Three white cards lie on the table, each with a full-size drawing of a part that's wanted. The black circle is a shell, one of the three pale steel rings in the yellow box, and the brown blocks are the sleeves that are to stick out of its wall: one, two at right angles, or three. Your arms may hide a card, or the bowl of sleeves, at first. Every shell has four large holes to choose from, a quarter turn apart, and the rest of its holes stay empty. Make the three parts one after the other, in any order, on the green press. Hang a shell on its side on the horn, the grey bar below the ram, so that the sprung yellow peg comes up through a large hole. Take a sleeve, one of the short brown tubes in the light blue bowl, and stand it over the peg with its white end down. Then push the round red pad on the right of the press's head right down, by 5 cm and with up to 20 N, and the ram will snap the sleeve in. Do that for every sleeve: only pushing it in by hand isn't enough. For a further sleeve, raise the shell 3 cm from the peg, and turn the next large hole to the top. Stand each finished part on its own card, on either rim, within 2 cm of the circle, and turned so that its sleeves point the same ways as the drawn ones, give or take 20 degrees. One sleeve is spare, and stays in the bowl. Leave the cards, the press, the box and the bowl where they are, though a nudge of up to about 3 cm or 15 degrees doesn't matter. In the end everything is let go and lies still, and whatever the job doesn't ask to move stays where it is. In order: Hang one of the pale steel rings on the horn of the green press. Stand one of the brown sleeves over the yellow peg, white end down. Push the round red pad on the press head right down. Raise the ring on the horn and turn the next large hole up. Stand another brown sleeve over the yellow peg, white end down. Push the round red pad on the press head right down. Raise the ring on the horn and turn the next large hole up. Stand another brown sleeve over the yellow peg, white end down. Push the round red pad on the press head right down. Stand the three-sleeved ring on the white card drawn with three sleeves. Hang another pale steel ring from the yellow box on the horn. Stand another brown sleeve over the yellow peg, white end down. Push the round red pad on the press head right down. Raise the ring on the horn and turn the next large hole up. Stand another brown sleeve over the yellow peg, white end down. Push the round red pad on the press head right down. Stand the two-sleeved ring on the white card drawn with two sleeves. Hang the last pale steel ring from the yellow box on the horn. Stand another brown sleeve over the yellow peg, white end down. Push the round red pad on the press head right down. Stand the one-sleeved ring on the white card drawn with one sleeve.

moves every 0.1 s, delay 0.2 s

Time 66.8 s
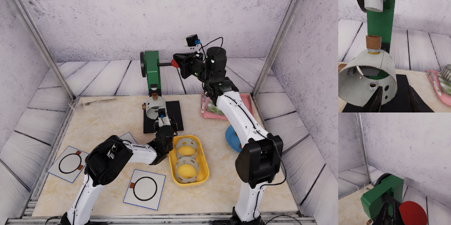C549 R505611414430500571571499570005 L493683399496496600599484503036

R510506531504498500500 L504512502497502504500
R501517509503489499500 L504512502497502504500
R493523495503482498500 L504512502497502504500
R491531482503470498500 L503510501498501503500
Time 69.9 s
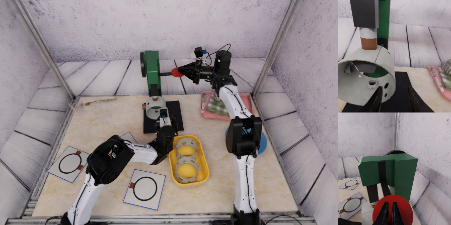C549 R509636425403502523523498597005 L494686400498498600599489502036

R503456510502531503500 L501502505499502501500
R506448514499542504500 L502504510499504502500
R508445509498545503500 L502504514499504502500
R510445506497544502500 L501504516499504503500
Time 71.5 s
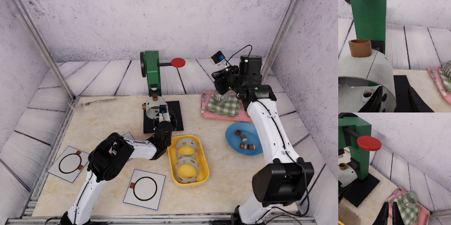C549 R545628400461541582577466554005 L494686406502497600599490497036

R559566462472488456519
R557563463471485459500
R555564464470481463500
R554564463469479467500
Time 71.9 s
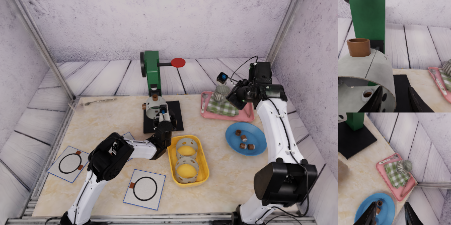C549 R564646391482571568558452566039 L494686406503498600599490497036

R550568464468476473500
R548572464467475478500
R544574466469475483500
R541576467470476487500
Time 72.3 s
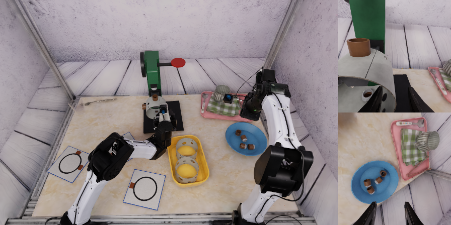C549 R580666384498591541533462586039 L494686406503498600599490497036

R535574475474478491500
R530570484478480494500
R521561488485485497500
R513554489489491499500
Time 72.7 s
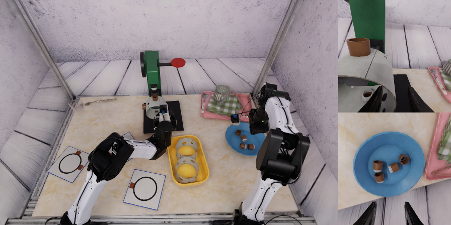C549 R593689379503599515513485598039 L494686406503498600600490497036

R504539483491494500500
R499528480491496501500
R497517481492496502500
R497510484493497502500
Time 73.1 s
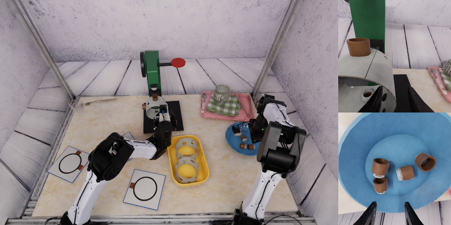C549 R598705378504600507505493600039 L494686406503498600600490497036

R497507485493497502500
R497506485493498502500
R496507484493498502500
R496506484493498502500
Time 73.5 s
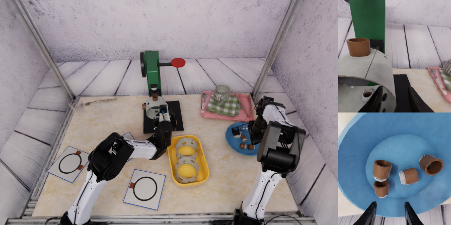C549 R598707377504600506504494600039 L494686406503498600599490497036

R496506485493498502500
R497504487494499502500
R498502491496499501500
R499501495
R499500498
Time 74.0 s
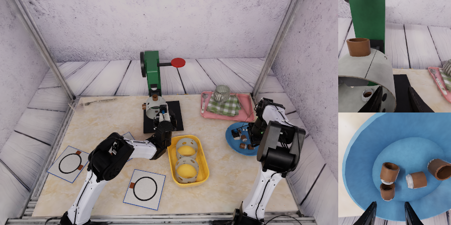C549 R597708374503600501503499600039 L494686406503498600599490497036

hold
hold
hold
L500500500500500500464
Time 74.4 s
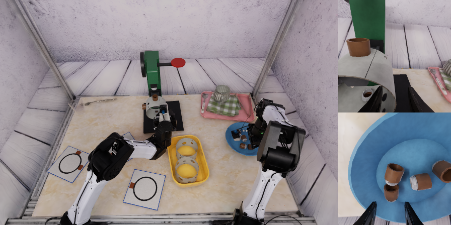C549 R597709373502600500502500600039 L494686406503498600599490497036

L500500500500500500464
L500500500500500500485
hold
hold
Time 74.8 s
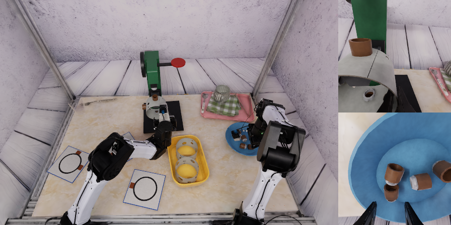C549 R597709373502600500502500600039 L493686406501498600600490498004

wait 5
L499469498505499495497
L497437496510498490497
L497431495510498490497
L497425495510498490497
L496427494510498490497
L496435493509498491497
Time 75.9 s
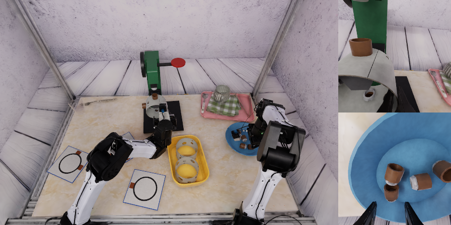C549 R597709373502600500502500600039 L493682406501497600599489498004

L495445493508497492497
L496451494508497493497
L496454494509497493497
L495453493509497492497
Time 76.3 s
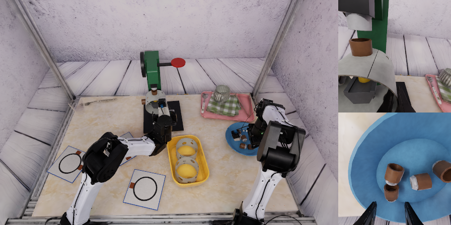C549 R597709373502600500502500600039 L493676406501496600599487498004

L495453493509497492497
L495453493509497492497
L498482497503499498497
L501518501497500504497
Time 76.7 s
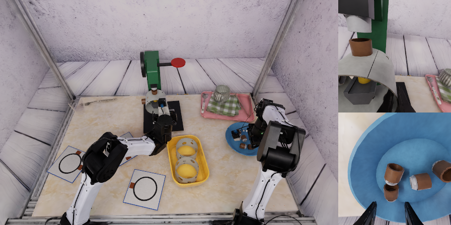C549 R597709373502600500502500600039 L493674406501496600599486498004

L501520501497500505497
L502518501497500504497
L502518501497500504497
L502518501497500504497
L502518501497500504497
L502518501497500504497
L501518501497500504497
L501516501497500504497
L500512501498500503497
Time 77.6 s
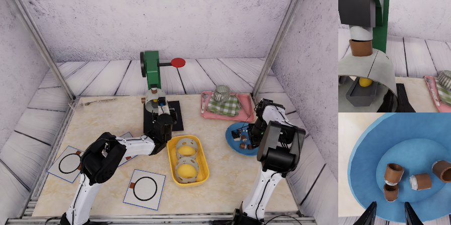C549 R597709373502600500502500600039 L494674406501496600599486498004

L500507500
hold
hold
hold
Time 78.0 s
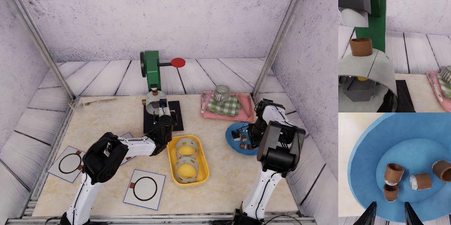C549 R597709373502600500502500600039 L494677406501498600599489498004

L496487486503498498497
L492474473505495497497
L492477459504495498497
L495474450504496498497
L495477452499495495497
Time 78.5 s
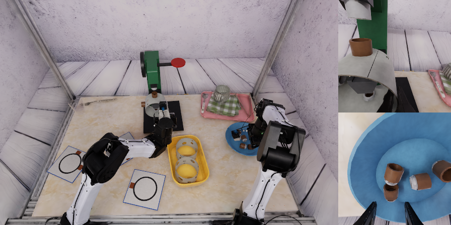C549 R597709373502600500502500600039 L493680403500500600600492500004

L491489459492494494497
L483496468486492492497
L474504474481490491497
L469504481479490490497
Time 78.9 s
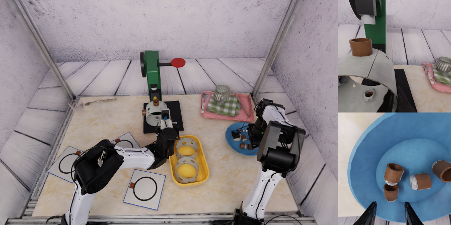C549 R597709373502600500502500600039 L495677388500503600600491500004

L468502484478491489497
L467501486477491489497
L464500486477490488497
L460502484474489488497
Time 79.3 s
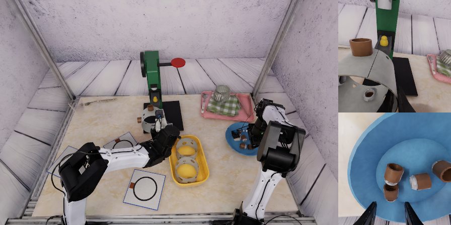C549 R597709373502600500502500600039 L490679382495524597599485509004

L459506481471489489497
L457509478467489488497
L455510474464488487497
L451520471457487487497
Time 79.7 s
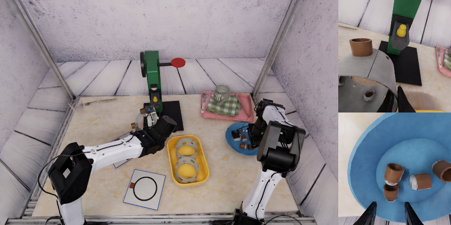C549 R597709373502600500502500600039 L482679381492548587595479520004

L449529469452486487497
L447530469450486486497
L447533468448487486497
L448536468449488486497
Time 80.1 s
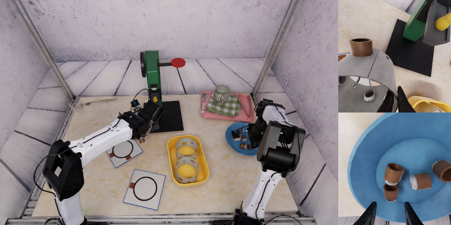C549 R597709373502600500502500600039 L470681380494577563589476539004

L450532469452490486497
L459529479463491488497
L466526489473491491497
L482524488482494495497
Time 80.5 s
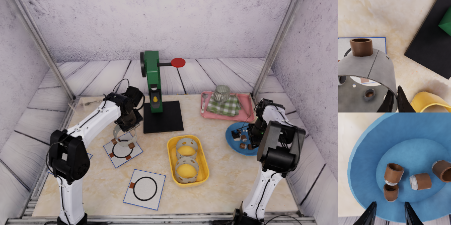C549 R597709373502600500502500600039 L454689382501596526579483559004

L493522486488497497497
L498514483491499499497
L497510482492499500497
L496507482492499501497
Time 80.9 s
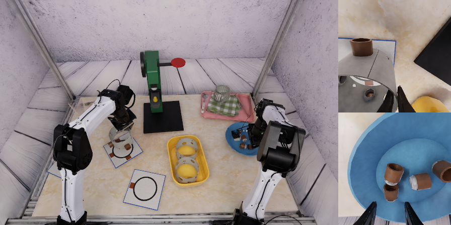C549 R597709373502600500502500600039 L448695385506599515575485565004

L495506481492498502497
L495506481491498502497
L495506480491498502497
L495505481492498502497
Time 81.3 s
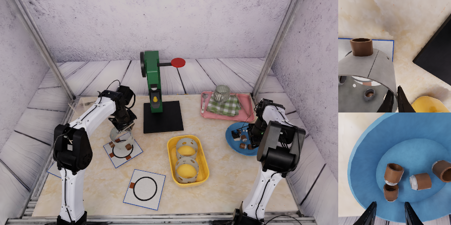C549 R597709373502600500502500600039 L449696385508599515575484564004

L496504484493498501497
L497501489495498501497
L498498495
L499497499
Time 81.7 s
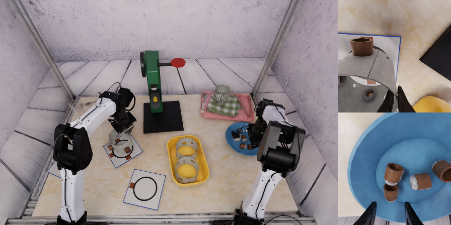C549 R597709373502600500502500600039 L448698381506599510575489565004

L500497501
L500497502
L500497502
L500497502
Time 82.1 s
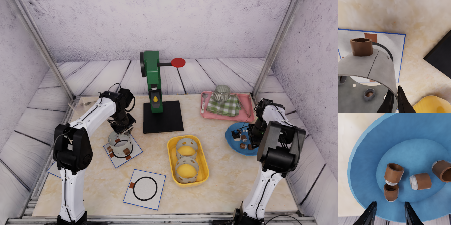C549 R597709373502600500502500600039 L447698380505600507574491566004

L500497502
L500497502
L500497502
L500497502
L500497502
L500497502
L500497502
L500498502
L500498502
L500498501
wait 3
L500508503502501500497
L500518506503501499497
L499524503502501500497
L498527498499501500497
L497522495497501501497
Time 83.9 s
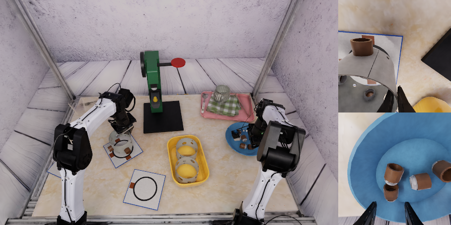C549 R597709373502600500502500600039 L447699381506599510574489566004

L497518493496501501497
L497515493496501501497
L497515493496501501497
L497513493496501501497
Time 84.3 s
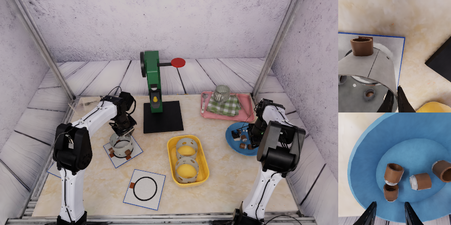C549 R597709373502600500502500600039 L447703381506599510574489566004

L497513493496501501497
L497513493496501501497
L497513493496501501497
L497511495497501501527
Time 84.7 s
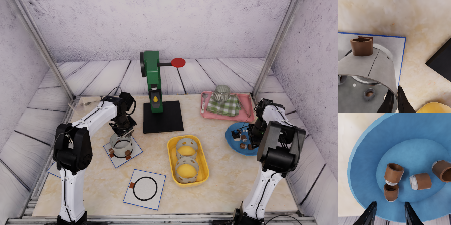C549 R597709373502600500502500600039 L447704381506599509574489566004

L498508497498501500527
L499506498498501500519
L500506498
L501505498
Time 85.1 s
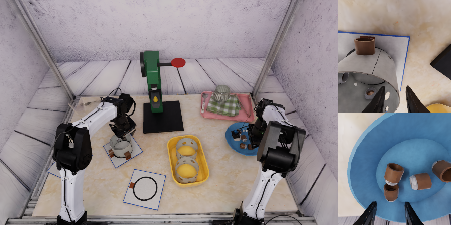C549 R597709373502600500502500600039 L446705380505600508575491566029

L501505498
L501505498
L501505499
L499484493
L497464488497500501500
L498447489499502501500
L501435494503505501500
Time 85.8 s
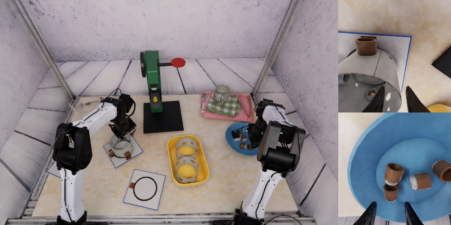C549 R597709373502600500502500600039 L446705379505600506575492566029

L516432486507513502507
L530431477510520504506
L550442468513526504500
L563452465515528502500
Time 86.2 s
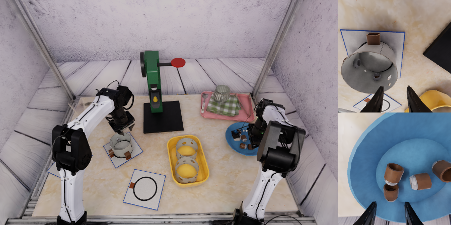C549 R597709373502600500502500600039 L448691378505600507579492561034

L566465462515529501500
L564475463515528501500
L566480465515528501500
L567481468516527500500
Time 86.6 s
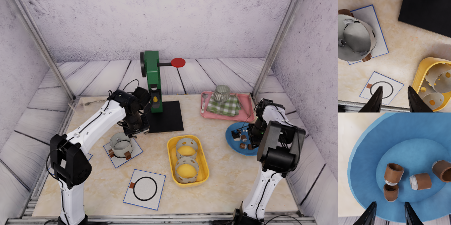C549 R597709373502600500502500600039 L469680362507599515594488532035

L572488471516526500500
L575495473515526500500
L576500473514525499500
L578505474514524498500
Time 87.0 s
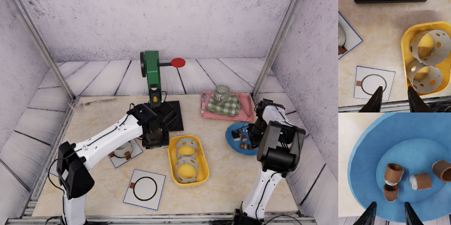C549 R597709373502600500502500600039 L487679349511597521599488503035

L575513474512522497500
L573517475510520496500
L558523485508515496500
L545528493507511497500
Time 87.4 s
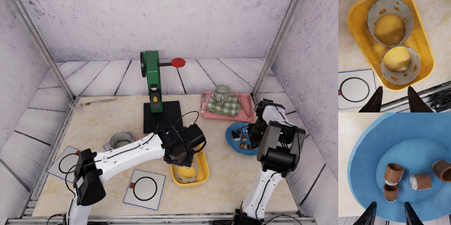C549 R597709373502600500502500600039 L512686332517595525595490470035

L527518502506505497500
L516508506505501496500
L510500506504500496500
L508496505504500497500
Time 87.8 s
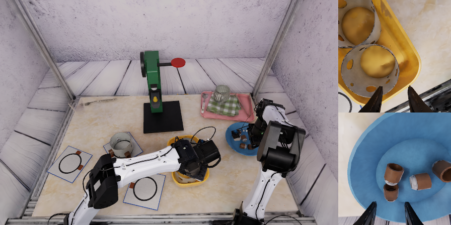C549 R597709373502600500502500600039 L523695327521595525591491459035

L506495505504500497500
L506495504504500498500
L505495504503500498500
L504495503503500498500
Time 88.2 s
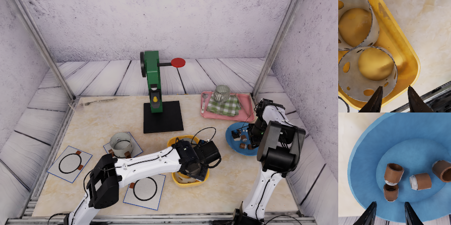C549 R597709373502600500502500600039 L524696328522594525591490459035

L504496502
L503496501
L502497500
L501498499
